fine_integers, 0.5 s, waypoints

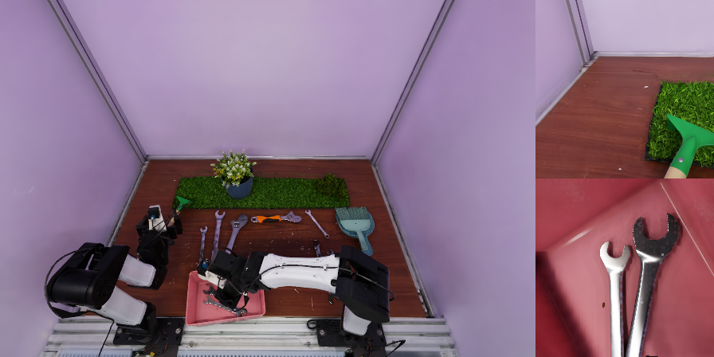R 86 77 81, -4 43 -90, 91 -36 -21, 20. L 344 335 115, 95 28 -14, 27 -96 -12, 93. Camera -132 -65 886, 65 1 -76, 1 -100 -1
8647,7706,8093,-22916,-14808,-2940,2014,34416,33507,11463,-21763,-1832,-18640,9280

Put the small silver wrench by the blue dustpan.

7576,11217,2282,-22965,-15455,-2086,1960,34416,33507,11463,-21753,-1835,-18653,9280
